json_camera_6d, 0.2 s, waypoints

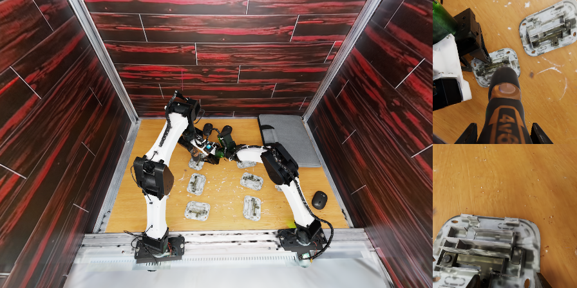R -68 70 994, -82 20 54, 19 -79 59, 46. L -106 15 818, 7 55 83, -59 69 -41, 42. Camera 862, 1 -60 -80
{"right": {"position": [-0.068, 0.070, 0.994], "rotation": [-0.544, -0.584, -0.603, 0.193, -0.786, 0.587], "gripper": 0.046}, "left": {"position": [-0.106, 0.015, 0.818], "rotation": [0.802, 0.466, -0.372, -0.593, 0.693, -0.409], "gripper": 0.042}}

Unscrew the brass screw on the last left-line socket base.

{"right": {"position": [-0.067, 0.076, 0.994], "rotation": [-0.550, -0.585, -0.595, 0.179, -0.779, 0.601], "gripper": 0.046}, "left": {"position": [-0.105, 0.018, 0.826], "rotation": [0.798, 0.486, -0.358, -0.602, 0.679, -0.421], "gripper": 0.000}}
